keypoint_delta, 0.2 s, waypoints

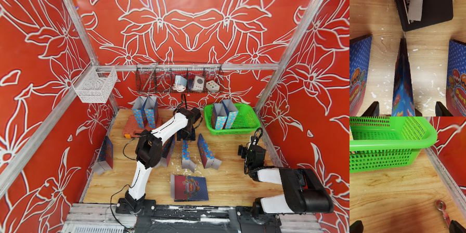R 446 804 468, 35 42 83, 94 -18 -31, 94. L 49 760 492, 1 100 6, 100 -1 0, 59. Camera 881, -2 74 67, 100 2 0

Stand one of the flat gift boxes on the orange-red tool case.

L498512505497500488506501488
